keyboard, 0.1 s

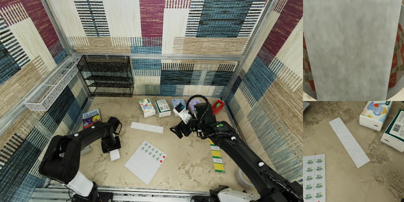R 133 602 409, -55 65 52, 69 1 72, 92. L -238 806 358, 0 100 -2, 93 1 36, 51. Camera 834, -1 72 69, 100 1 0

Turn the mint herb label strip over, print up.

R> a2 s2 k2 j2 L> r7 w1 x7
